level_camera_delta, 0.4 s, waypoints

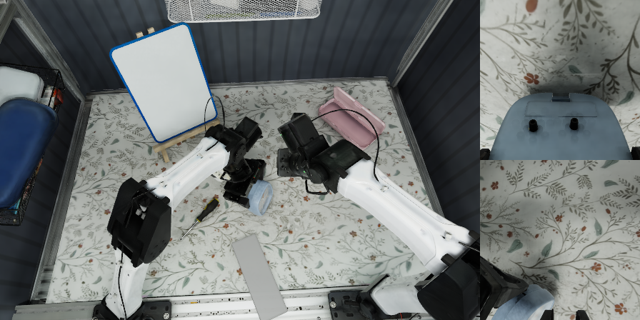R 115 665 330, -14 87 48, 99 13 5, 13. L 21 765 286, 34 92 -18, 44 1 90, 88. Camera 836, -2 89 45, 100 2 0

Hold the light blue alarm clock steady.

R500500500500500500499 L497481500503503500482
